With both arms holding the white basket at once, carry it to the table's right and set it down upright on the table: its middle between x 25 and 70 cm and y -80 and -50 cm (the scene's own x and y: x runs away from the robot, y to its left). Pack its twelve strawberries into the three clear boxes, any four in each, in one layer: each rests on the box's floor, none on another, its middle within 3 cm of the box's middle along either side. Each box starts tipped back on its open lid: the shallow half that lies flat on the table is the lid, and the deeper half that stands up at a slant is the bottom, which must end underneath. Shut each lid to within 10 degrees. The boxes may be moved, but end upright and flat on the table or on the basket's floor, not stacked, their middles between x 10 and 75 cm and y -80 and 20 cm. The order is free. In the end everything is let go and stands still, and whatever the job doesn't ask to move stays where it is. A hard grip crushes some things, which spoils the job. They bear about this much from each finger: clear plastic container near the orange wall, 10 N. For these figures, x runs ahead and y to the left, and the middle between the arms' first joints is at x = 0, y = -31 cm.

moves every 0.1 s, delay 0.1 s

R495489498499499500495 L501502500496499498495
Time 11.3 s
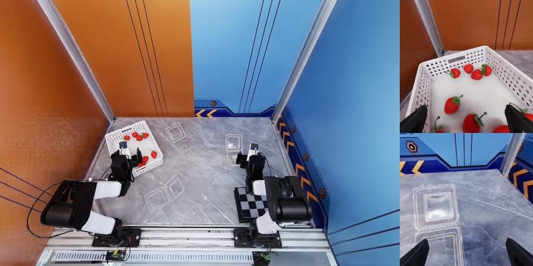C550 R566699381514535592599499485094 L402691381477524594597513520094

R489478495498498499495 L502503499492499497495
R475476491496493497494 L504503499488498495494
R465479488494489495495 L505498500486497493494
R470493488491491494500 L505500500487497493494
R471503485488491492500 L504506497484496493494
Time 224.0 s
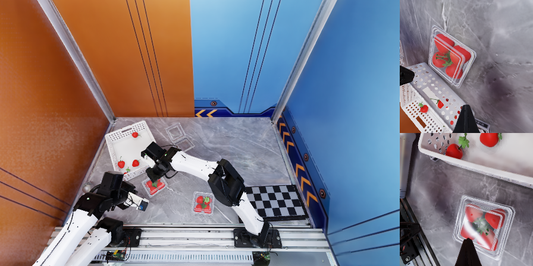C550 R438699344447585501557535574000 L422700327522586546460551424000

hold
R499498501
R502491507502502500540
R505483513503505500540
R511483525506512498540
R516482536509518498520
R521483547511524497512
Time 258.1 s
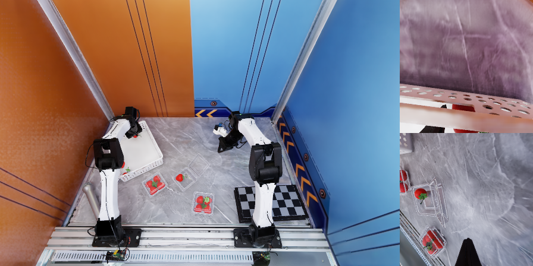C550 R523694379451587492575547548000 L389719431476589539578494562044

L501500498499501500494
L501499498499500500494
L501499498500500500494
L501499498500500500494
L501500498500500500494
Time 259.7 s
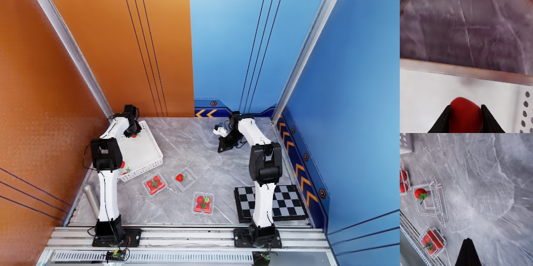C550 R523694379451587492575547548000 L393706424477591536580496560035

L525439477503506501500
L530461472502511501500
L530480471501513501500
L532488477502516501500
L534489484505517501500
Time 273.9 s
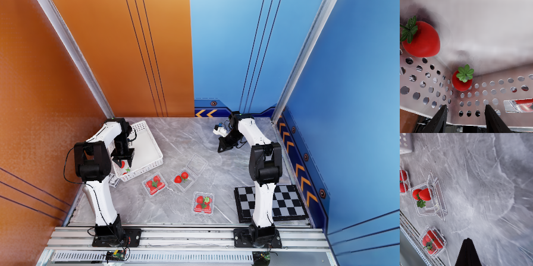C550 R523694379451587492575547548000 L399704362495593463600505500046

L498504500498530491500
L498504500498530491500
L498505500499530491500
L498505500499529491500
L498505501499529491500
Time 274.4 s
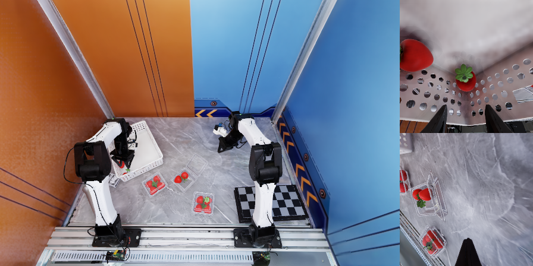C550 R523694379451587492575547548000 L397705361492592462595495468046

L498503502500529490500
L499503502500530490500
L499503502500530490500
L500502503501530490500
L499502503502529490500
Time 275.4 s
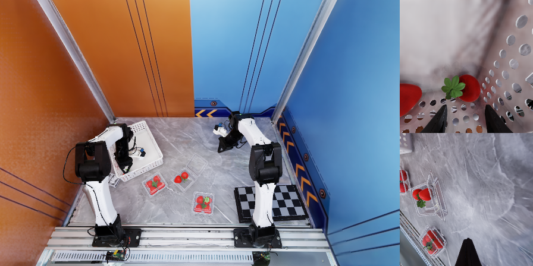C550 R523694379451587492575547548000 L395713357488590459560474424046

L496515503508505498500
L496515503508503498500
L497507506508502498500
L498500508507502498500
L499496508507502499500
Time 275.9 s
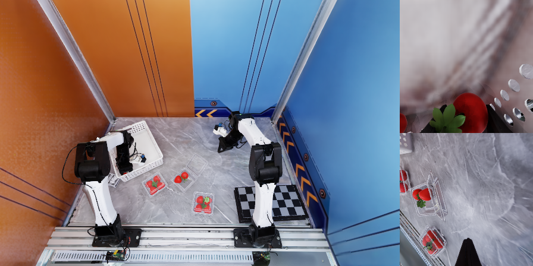C550 R523694379451587492575547548000 L394719356488591461558474422046

L500495506506502499500
L500495506506502499495
L500494505505502498495
L501495504504501498494
L501497503503500499494
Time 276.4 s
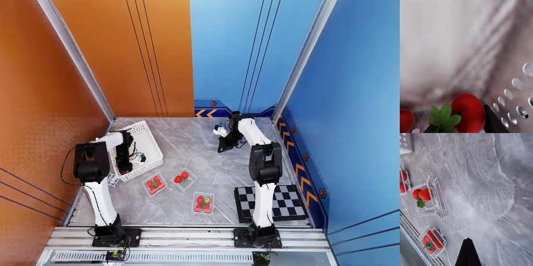C550 R523694379451587492575547548000 L393718357487593465556478420040

L501500501501500499494
L501501499500500499494
L501500499500500499494
L501500499500500499494
L501500500500499499494
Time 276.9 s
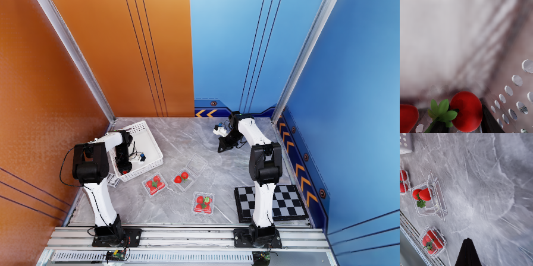C550 R523694379451587492575547548000 L393718357487593466556478420035

L501500500500499500495
L501500500500499500507
hold
hold
L503486505503500500500
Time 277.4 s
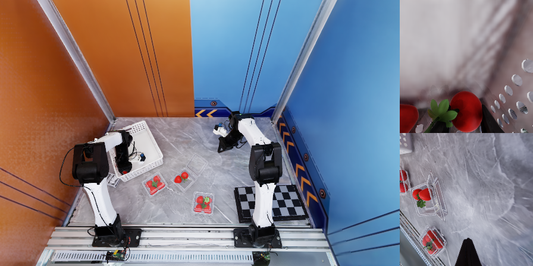C550 R523694379451587492575547548000 L393718357488593466556478420034

L504472510506500501500
L506451515509500501500
L507435518510499501500
L515431512509498501500
L521435502507497500500
L533457489503492499500
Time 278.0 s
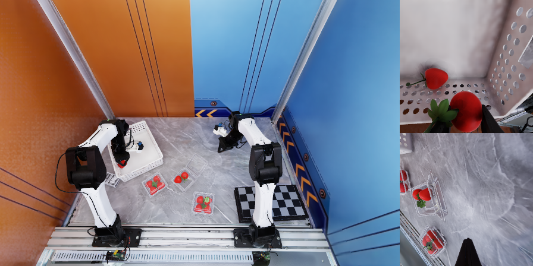C550 R523694379451587492575547548000 L396696365487598483557493418034

L540476483502486497500
L540490484501484497500
L541497485499482497500
L542500486497481498500
L545502485496480498500
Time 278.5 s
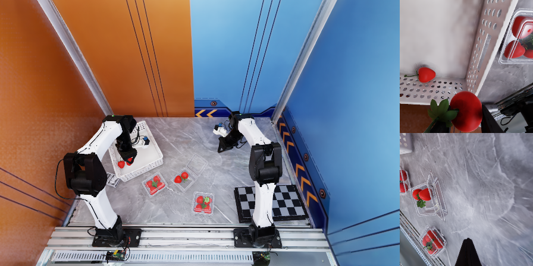C550 R523694379451587492575547548000 L411689361492598484568494427034

L532502488497484498500
L532502488498484499500
L535502487498482499500
L542501486499481500500
L533500489499486499500
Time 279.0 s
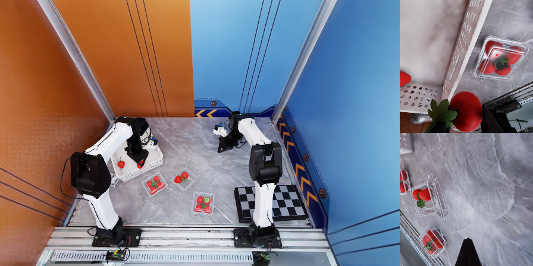C550 R523694379451587492575547548000 L426690357497598481579491440034

L532501490499484500500
L533502490499482502500
L541503489498481503500
L534503491498486502500
L533504493499484502500
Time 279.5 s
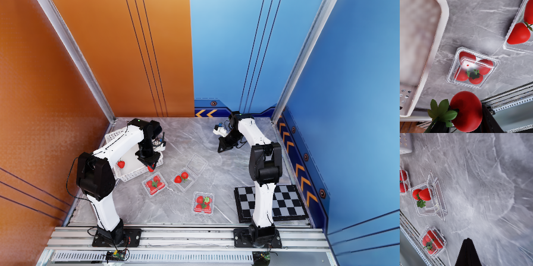C550 R523694379451587492575547548000 L441690351499598480588491452034

L534505495500482503500
L542507494500480504500
L535507497500485503500
L535509498501484502500
L537509499503482502500
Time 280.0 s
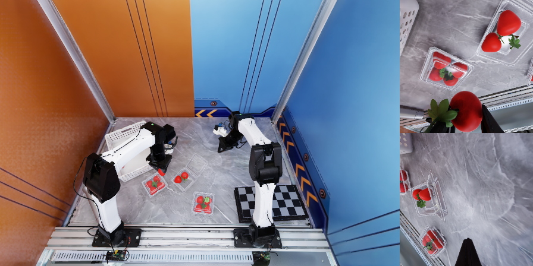C550 R523694379451587492575547548000 L453690347500598480595494468034

L544509498504481502500
L537509500503486502500
L537512500504484502500
L536514501504482502500
L537515501505481502500
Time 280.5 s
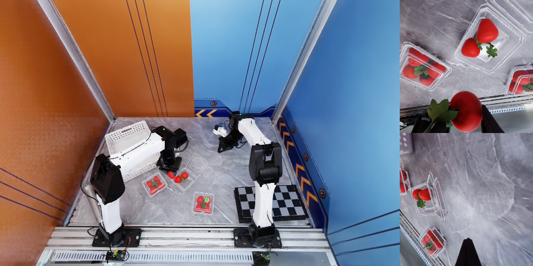C550 R523694379451587492575547548000 L466691344501599484599496485034

L532513502504485502500
L523517505503489502500
L516520508503492502500
L512523508502494502500
L511524506502496502500
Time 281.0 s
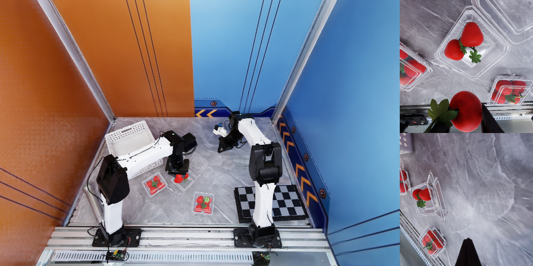C550 R523694379451587492575547548000 L474695343503599487600497497034

L509524504501498502500
L508523502
L508522502
L507522502500499503500
L507522502500498503500
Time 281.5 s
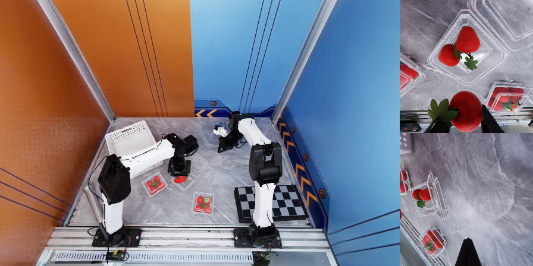C550 R523694379451587492575547548000 L476698343504599488600496499034

L505520502500499503500
L504518502500499503500
L503515502
L503514502500500503500
L502514501499500503500
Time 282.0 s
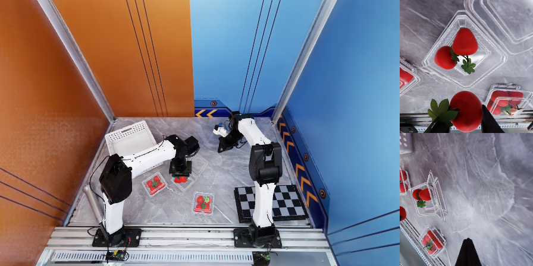C550 R523694379451587492575547548000 L477700343504599489600496500034

L502514501499500503500
L502512501500500503500
L501507501
L499502502
L498500502
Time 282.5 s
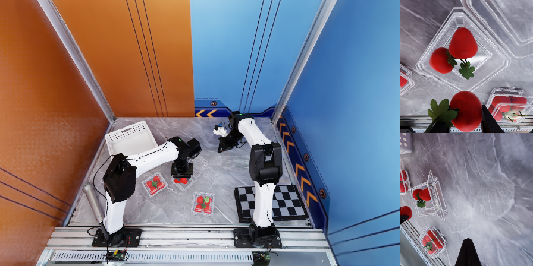C550 R523694379451587492575547548000 L478704343502599488600498499034

L498500502
hold
hold
hold
hold
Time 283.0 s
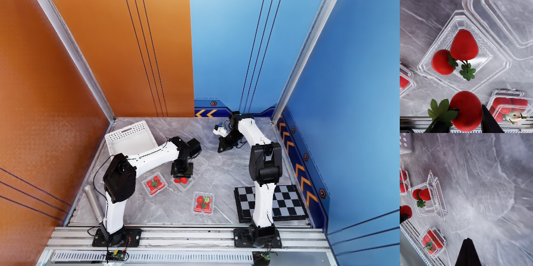C550 R523694379451587492575547548000 L478704343501599489600499499034

L500510498
L499520497
L499528497
L502528499
L505524502
L506520503
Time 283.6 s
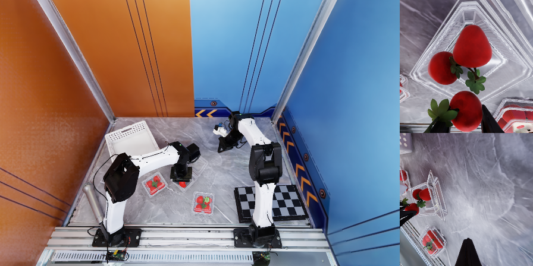C550 R523694379451587492575547548000 L476713341500599487600500500034

L506518504
L506517504
L505512503
L504507502
L503502501
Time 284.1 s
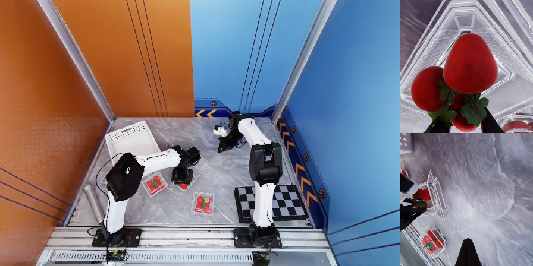C550 R523694379451587492575547548000 L476718342501599488600499500034

L503502501
L503501501500500499514
L502501500500500499506
hold
L499501498
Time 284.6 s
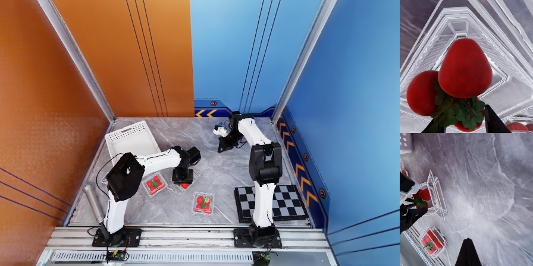C550 R523694379451587492575547548000 L477719343502599489600498500041

L499500498
L499500498
L499499498
L499499498
L499500498
L499488498
L499477498
L499460499
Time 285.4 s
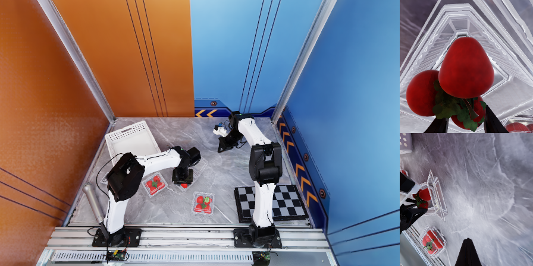C550 R523694379451587492575547548000 L476718342500599487600500500041

L501445501
L495435503501501499513
L486428503501502499513
L471443506500508499507
L458461509499513499500
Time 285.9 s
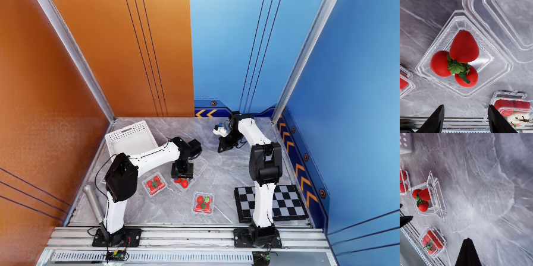C550 R523694379451587492575547548000 L476701344501599488600499498053

L453477511498516500500
L454485512498518499500
L455488511499520499500
L454488513500521498500
L466486510502517498500
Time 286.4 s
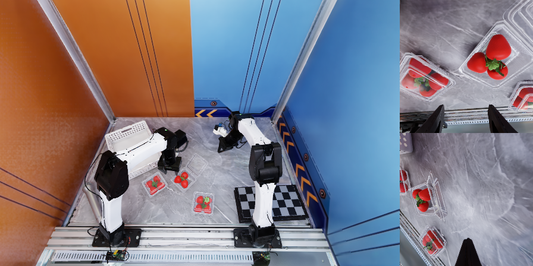C550 R523694379451587492575547548000 L459698349499598482599498483053

L466486512502518498500
L464486512502519499500
L457487514501520499500
L464487512502516500500
L464487512502517500500
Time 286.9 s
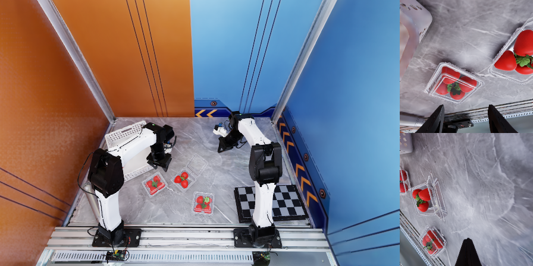C550 R523694379451587492575547548000 L445698355497598480595496468053

L463487512502518499500
L458487515501520499500
L465488513502515499500
L465488514502517500500
L465489515502518500500
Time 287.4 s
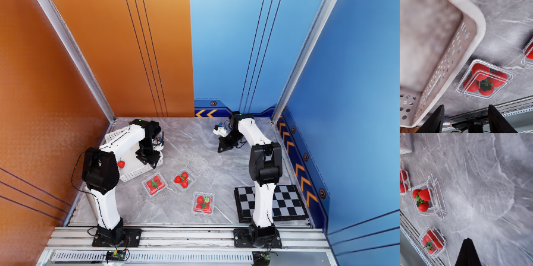C550 R523694379451587492575547548000 L432697359495598479588494453053

L459489519501520499500
L466491516501516500500
L465493515500517500500
L464494514499518501500
L459493517499520500500
